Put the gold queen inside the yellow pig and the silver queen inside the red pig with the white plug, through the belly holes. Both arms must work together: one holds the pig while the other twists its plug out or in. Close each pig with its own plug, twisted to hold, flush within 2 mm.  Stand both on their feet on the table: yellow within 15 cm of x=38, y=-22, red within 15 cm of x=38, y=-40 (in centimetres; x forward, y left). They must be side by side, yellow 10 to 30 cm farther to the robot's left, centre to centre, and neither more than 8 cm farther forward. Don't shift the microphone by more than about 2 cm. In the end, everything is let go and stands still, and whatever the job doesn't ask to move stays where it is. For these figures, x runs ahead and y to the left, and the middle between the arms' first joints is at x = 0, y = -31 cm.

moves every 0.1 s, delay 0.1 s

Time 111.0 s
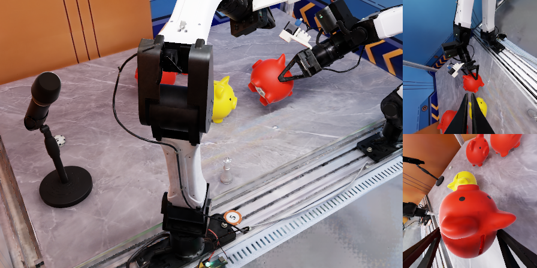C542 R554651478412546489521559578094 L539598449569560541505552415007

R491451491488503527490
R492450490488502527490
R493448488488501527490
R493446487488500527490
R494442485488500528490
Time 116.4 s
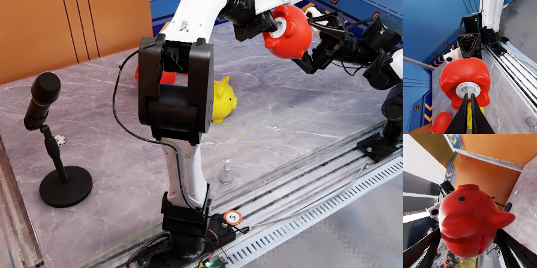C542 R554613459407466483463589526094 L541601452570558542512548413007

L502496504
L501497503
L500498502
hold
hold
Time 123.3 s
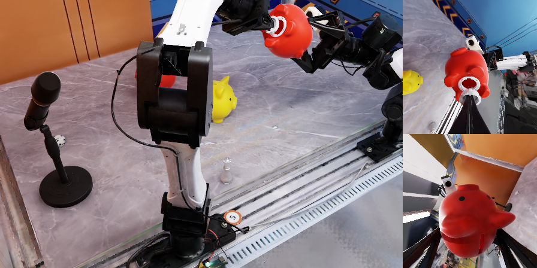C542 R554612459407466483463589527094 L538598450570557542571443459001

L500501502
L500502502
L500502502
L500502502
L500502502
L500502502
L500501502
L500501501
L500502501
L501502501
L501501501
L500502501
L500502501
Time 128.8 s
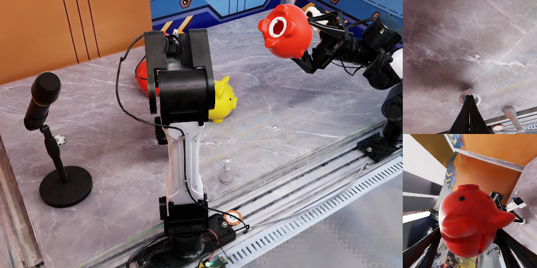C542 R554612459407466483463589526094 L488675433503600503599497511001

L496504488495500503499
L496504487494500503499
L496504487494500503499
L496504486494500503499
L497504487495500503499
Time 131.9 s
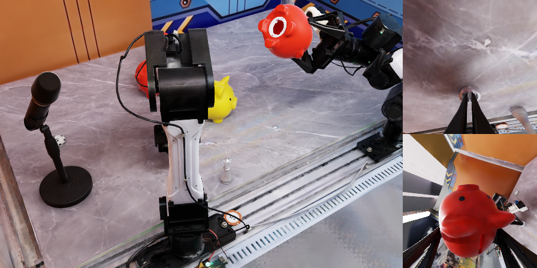C542 R554612459407466483463589526094 L488674428500600495600501509030

L533452493501507497517
L540450487501507496500
L543450483503508496500
L543449482505509496500
L539463477503508497500
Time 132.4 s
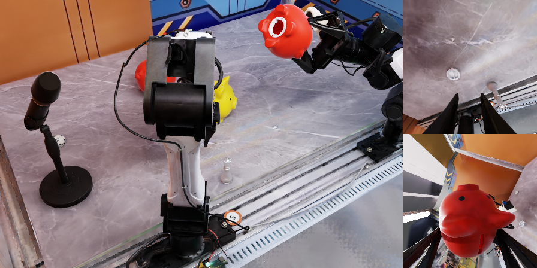C542 R554612459407466483463589526094 L502658426500600500600500494039

L531477475501507499500
L524490475498505500500
L519494479498503500500
L513495485499501500500
L508499489
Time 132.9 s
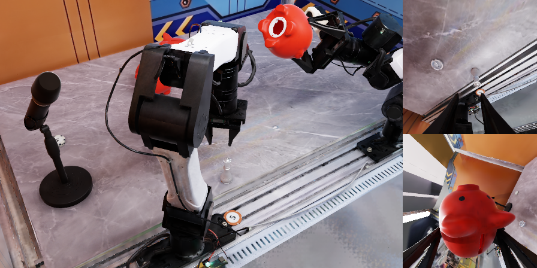C542 R554612459407466483463589526094 L513653418500600499598500482039

L504503492501499500500
L503506493
L504506496
L505505500503500499500
L505504502504500499500
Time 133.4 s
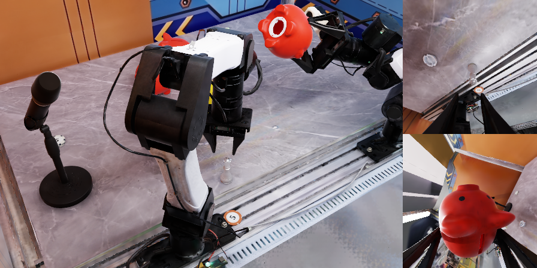C542 R554612459407466483463589526094 L514656415498600496598501481039

L504504502504500499500
L503502502504500499500
L503500503504499499500
L503497504504499498500
L502497503504499498500
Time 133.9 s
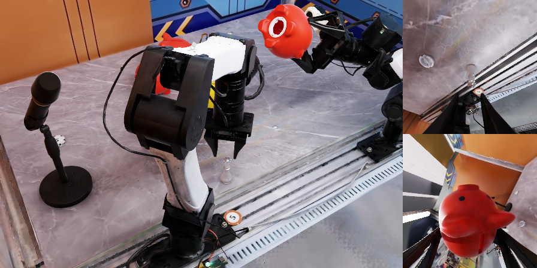C542 R554612459407466483463589526094 L514658414498600497598501480039

L502497503503499499500
L502497503503499499500
L502497502503499499500
L501498502
L501499501
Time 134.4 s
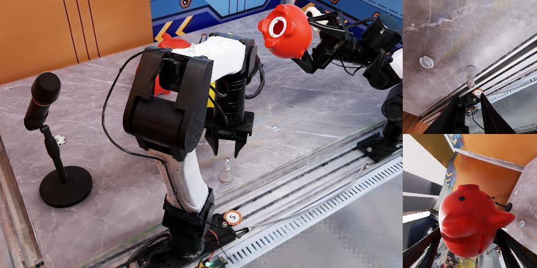C542 R554612459407466483463589526094 L515657415499600499598501481039

hold
hold
hold
hold
L501506501
L502511502
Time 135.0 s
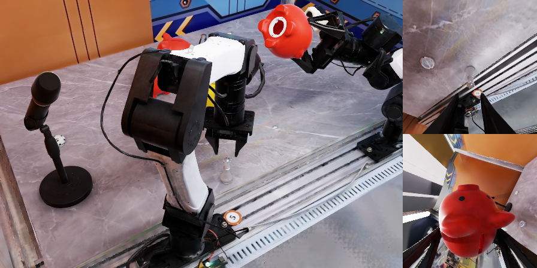C542 R554612459407466483463589526094 L515657415499600500598501482039

L502512503
L502512503
L502511504
L502511503
L501508503
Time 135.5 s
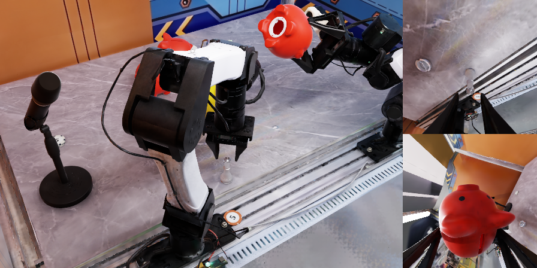C542 R554612459407466483463589526094 L515661415499600500598501481039

L501508502
L501509502
L500510501
L500507501
L501504502
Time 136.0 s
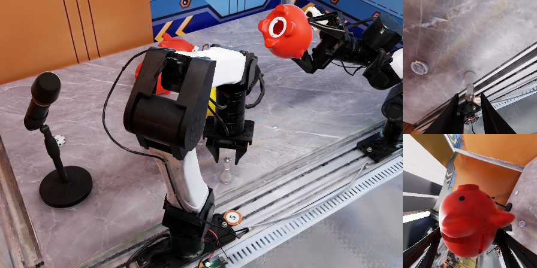C542 R554612459407466483463589526094 L515664416499600500598501481039

L501502502
L500502501
L500502500
hold
hold
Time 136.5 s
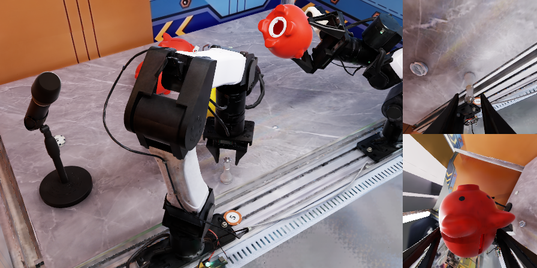C542 R554612459407466483463589526094 L515664416499600500598501481039

hold
hold
hold
hold
L500500500500500500470
L500500500500500500470
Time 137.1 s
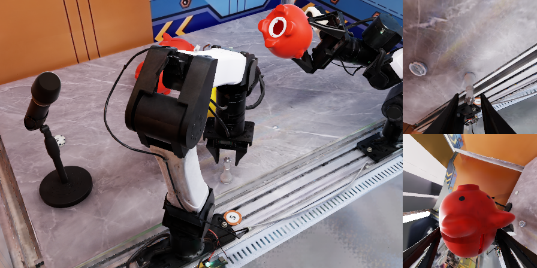C542 R554612459407466483463589526094 L515665416499600500598501481026

L500500500500500500484
L500500500500500500494
L500500500500500500494
L500500500500500500494
L501486501501501499490
L501472500501501498490
L504465501507504493504
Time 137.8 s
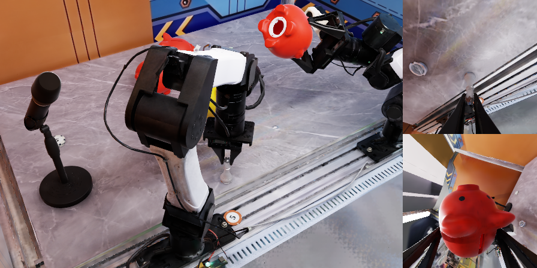C542 R554612459407466483463589526094 L516662417500600501598501481016

L506464500512508489500
L507468496515511486490
L508471497515512485490
L508472498515512484504
L509471499516512484500
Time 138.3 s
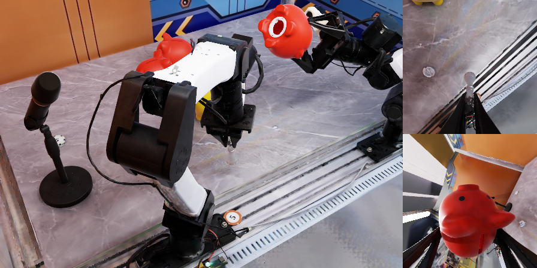C542 R554612459407466483463589526094 L517650416514597519596492472016

L511465501518512484490
L513461503520513484490
L513455505521513484504
L514449507522513484500
L514440509524513484490
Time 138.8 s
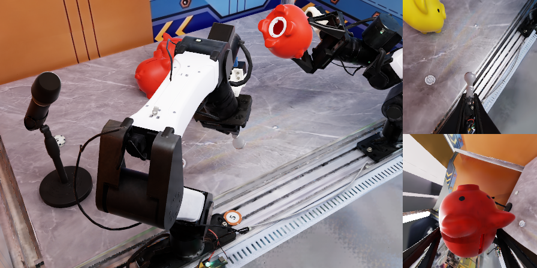C542 R554612459407466483463589526094 L518638416532588535590484460016

L515435509526513483490
L515433510527514484504
L516432510527514484500
L517430514528515485490
L517428517529516485490
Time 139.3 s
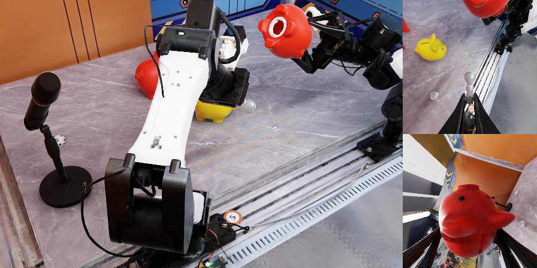C542 R554612459407466483463589526094 L520618419549570552583481448016

L516428522530517486504
L515429526529518487500
L513435533530520488490
L511437537531521489490
L509449535529520491504
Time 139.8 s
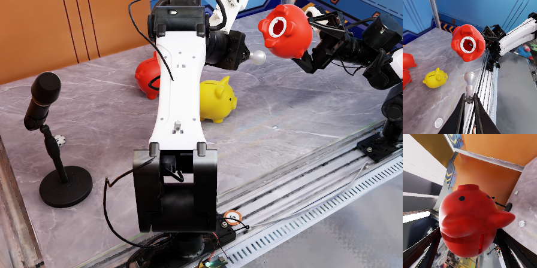C542 R554612459407466483463589526094 L522600431565548560573484434016

L509457529528518493500
L508464521525515495490
L507467514523513496490
L508476509518510497504
L509485507514508498500
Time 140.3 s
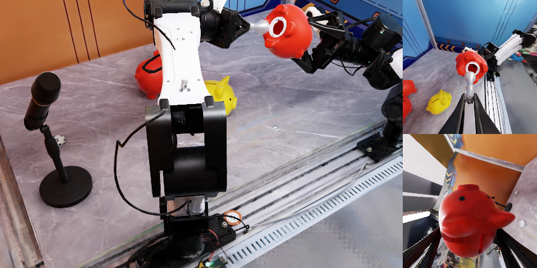C542 R554612459407466483463589526094 L523594442575533558563491423016

L510490503511506499490
L510492502509505499490
L511492502508505499504
L510493503507503499500
L508493504507502499490
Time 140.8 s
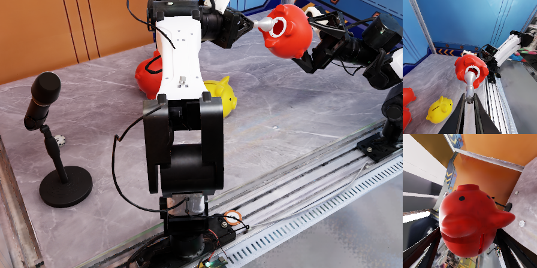C542 R554612459407466483463589526094 L526595444577530556560494421016

L505493503506502499490
L502491502507501499504
L502490502506501499500
L502490501506501499490
L502489500506502499490
